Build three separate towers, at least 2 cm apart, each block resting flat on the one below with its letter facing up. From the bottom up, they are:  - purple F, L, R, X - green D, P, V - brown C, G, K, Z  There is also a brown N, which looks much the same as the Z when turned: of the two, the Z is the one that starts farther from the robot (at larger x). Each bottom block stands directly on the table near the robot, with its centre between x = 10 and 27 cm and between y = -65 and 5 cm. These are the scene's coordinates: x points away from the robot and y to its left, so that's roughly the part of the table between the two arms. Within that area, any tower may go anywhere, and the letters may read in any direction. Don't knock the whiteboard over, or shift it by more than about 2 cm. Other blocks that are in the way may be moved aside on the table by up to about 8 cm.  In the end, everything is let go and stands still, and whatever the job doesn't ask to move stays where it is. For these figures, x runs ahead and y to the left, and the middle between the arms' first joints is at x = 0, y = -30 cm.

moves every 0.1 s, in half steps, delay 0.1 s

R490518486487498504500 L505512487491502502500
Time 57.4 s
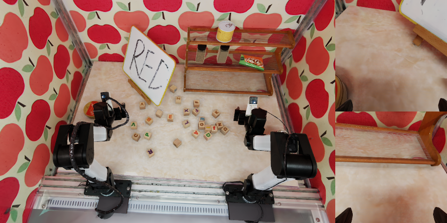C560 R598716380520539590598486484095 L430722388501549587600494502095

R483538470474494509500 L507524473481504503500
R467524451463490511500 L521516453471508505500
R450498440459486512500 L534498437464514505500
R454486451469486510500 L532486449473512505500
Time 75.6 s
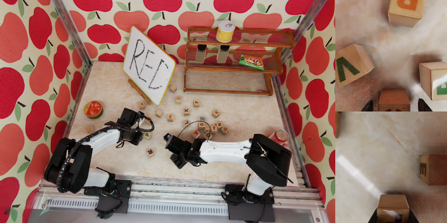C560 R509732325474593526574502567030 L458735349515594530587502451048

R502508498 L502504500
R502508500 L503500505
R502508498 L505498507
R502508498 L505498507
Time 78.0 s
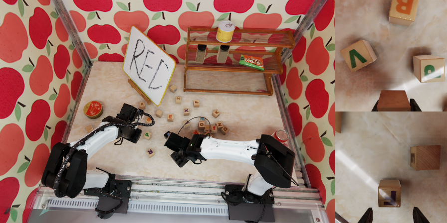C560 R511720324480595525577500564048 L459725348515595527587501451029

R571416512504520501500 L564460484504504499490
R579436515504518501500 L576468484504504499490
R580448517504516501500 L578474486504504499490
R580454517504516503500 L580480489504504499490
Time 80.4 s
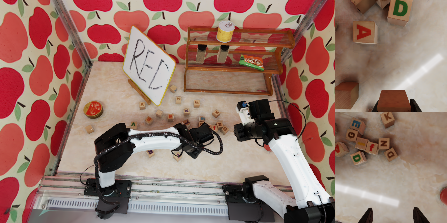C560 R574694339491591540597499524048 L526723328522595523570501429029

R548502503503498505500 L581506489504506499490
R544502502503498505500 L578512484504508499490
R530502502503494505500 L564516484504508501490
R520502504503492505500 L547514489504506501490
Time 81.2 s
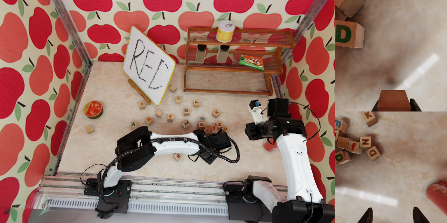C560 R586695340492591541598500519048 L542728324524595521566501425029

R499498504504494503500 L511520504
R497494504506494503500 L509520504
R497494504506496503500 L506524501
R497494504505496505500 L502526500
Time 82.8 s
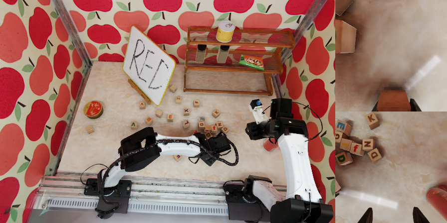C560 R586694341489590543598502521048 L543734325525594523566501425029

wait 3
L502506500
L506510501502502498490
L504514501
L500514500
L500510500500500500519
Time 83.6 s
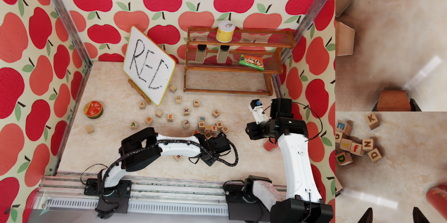C560 R586694341489590543598502521048 L543736325525594524565502424029

L500504498500500500519
L491492496497500506514
L481482494496500509500
L481452492496502509500
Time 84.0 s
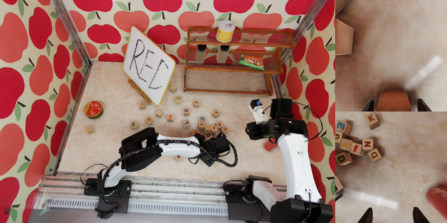C560 R586694341489590543598502521048 L542736325523594523565503424047

L491420494497504506500
L503398507498514498500
L505390517500524492500
L489400539500526490500
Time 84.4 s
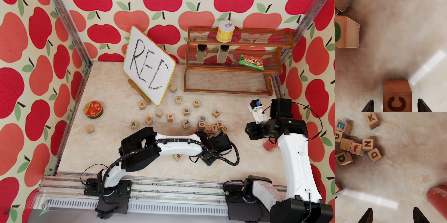C560 R586694341489590542598502521048 L541729324521595522561505421047

L476414563500524490500
L469428576500520490500
L465442577498518491500
L464452570498518491500
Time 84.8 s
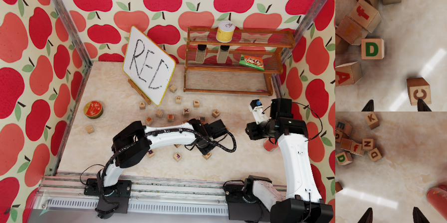C560 R586694341489590542598502521048 L537722337524595521555505416047

L463458566498516491500
L475460546498514491500
L473462546498514491508
L472466550498514491508
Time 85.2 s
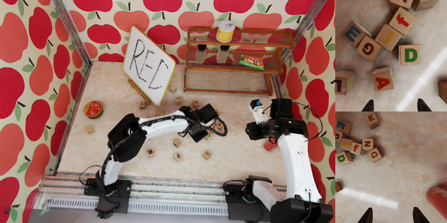C560 R586694341489590542598502521048 L531722348524595520551505414050

L466468563498514491505
L472468552500510492500
L476474548500514492500
L486478540500518492500
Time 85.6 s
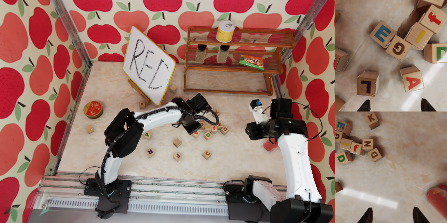C560 R586694341489590542598502521048 L524722358525595519549505413055

L488482540498518489500
L493484535498514489500
L498494530498512491500
L506502520498514491500
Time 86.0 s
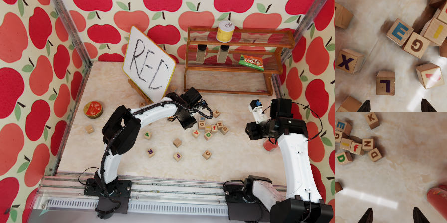C560 R586694341489590542598502521048 L520722364526595517543505410055

L511506514498512491500
L511504514498510489500
L510500514498508489500
L510502510498506491500
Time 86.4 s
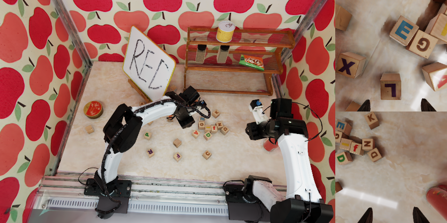C560 R586694341489590542598502521048 L520724366527595516539504408055

L509508504498504491500
L508512502495502493500
L508512500495502493500
L506508499495500493500
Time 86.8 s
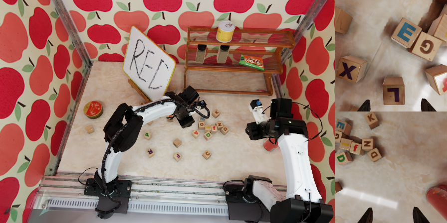C560 R586694341489590542598502521048 L520726366528595516538505407055

L506504499495500493500
L505500497495500493500
L506498499495500493500
L504498499495500493500
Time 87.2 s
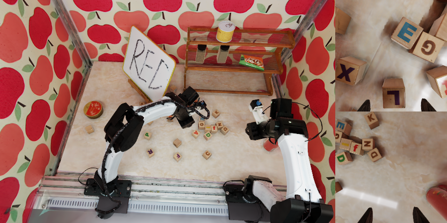C560 R586694341489590542598502521048 L520727366528594517538505407055

L505498497495500493500
L504498499495500495500
L502498498
L502496500
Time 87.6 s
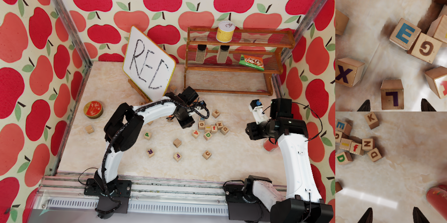C560 R586694341489590542598502521048 L521727366531594515537502407055

hold
hold
hold
hold
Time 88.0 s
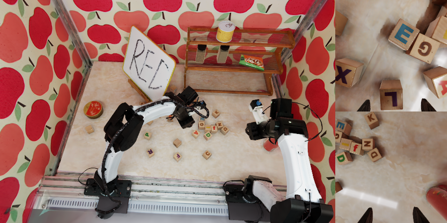C560 R586694341489590542598502521048 L521727366531594514537501407055

hold
L505510507502496498500
L508522514505494497500
L510526514507494495500
L504530511505496497500
L497532504
L496532501
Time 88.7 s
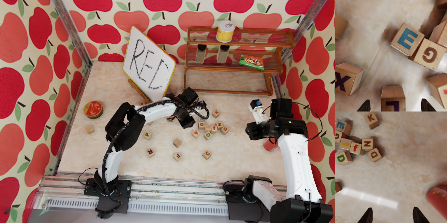C560 R586694341489590542598502521048 L522730367533593516538502408055

L494532499
L494526501502496502500
L492524498499496504500
L491524496
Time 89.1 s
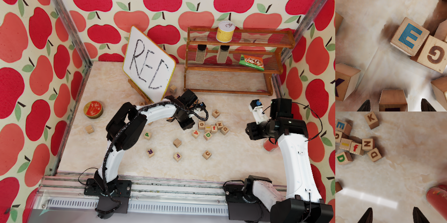C560 R586694341489590542598502521048 L522733367533593515539502408055

L489524496
L491520496
L492516498
L494512499
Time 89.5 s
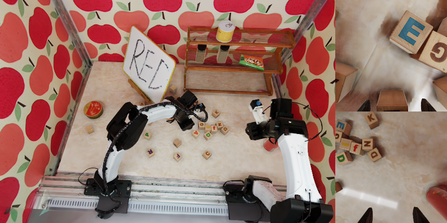C560 R586694341489590542598502521048 L521734367532594515539501408055

L494512499
L492512498
L494510499
L496506501
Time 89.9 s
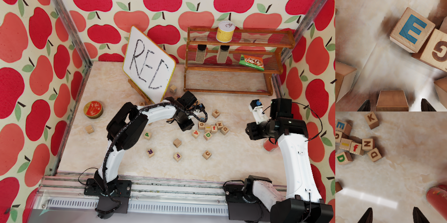C560 R586694341489590542598502521048 L521735366531594515540501408055

hold
hold
hold
hold
